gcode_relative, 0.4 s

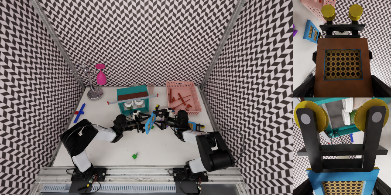R 302 -98 164, 38 92 -12, -22 -3 -97, 90. L 271 -63 168, 25 -97 -2, 20 4 98, 86. Camera -119 -55 878, 64 1 -77, 0 -100 -1

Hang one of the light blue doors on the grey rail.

T1 G91 G1 X0.2 Y0.2 Z-0.3 A0.0 B0.2 C0.3 S49.9
T2 G91 G1 X0.3 Y0.1 Z0.2 A0.0 B0.0 C0.0 S44.6
